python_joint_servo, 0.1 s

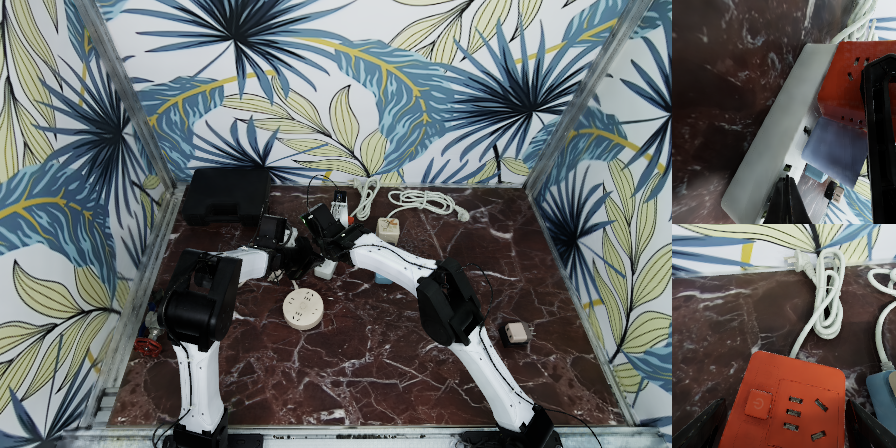R joints 43 145 124 -30 38 36, 520 42 74, 78 -11 -62, -13 -99 2, 82. L joints -14 117 67 0 37 -54, 440 94 41, 36 -72 -60, 28 -53 80, 0. Camera -112 78 890, 62 -3 -78, -1 -100 2
right.servo_j([0.752, 2.531, 2.168, -0.520, 0.668, 0.628])
right.gripper.move(0.082)
left.servo_j([-0.239, 2.038, 1.164, 0.004, 0.648, -0.936])
left.gripper.move(0.000)

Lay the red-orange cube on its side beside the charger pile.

right.gripper.move(0.043)
left.servo_j([-0.239, 2.050, 1.158, -0.037, 0.632, -0.933])
